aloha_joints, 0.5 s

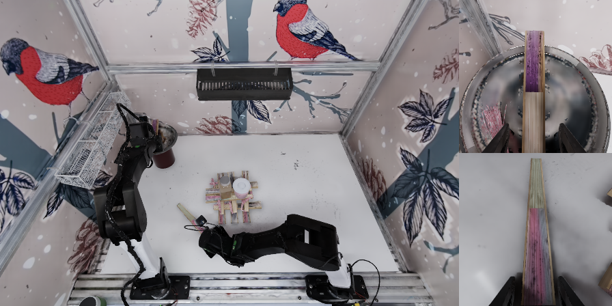R joints 76 119 64 6 23 22, 179 156 16, 51 50 -70, 70 -71 1, 46. L joints 11 105 83 -14 2 -2, 526 397 196, 78 13 -61, 18 -98 3, 51. Camera -116 55 895, 63 1 -77, 0 -100 -1
[0.197, 1.839, 1.450, -0.247, 0.039, -0.038, 0.54, 1.331, 2.085, 1.125, 0.106, 0.408, 0.386, 0.48]

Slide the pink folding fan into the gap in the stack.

[0.197, 1.839, 1.450, -0.248, 0.039, -0.038, 0.55, 1.330, 2.087, 1.122, 0.106, 0.408, 0.381, 0.22]
